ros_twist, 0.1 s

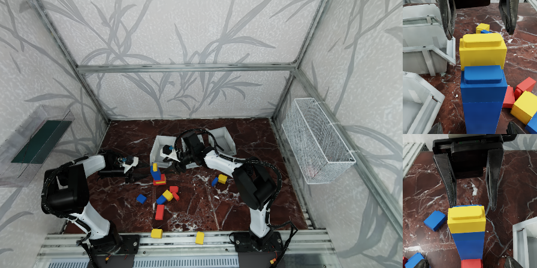R 290 97 165, -11 90 -42, 99 9 -6, 59. L 287 197 124, 13 -94 -30, -99 -13 -1, 50. Camera -109 -68 886, 63 0 -78, -2 -100 -1

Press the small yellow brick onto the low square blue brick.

right_twist: {linear: {x: 0.004, y: -0.035, z: 0.019}, angular: {x: 0.00, y: 0.00, z: 0.00}}
right_gripper: {position: 0.062}
left_twist: {linear: {x: 0.001, y: 0.035, z: 0.023}, angular: {x: 0.11, y: 0.00, z: 0.02}}
left_gripper: {position: 0.056}
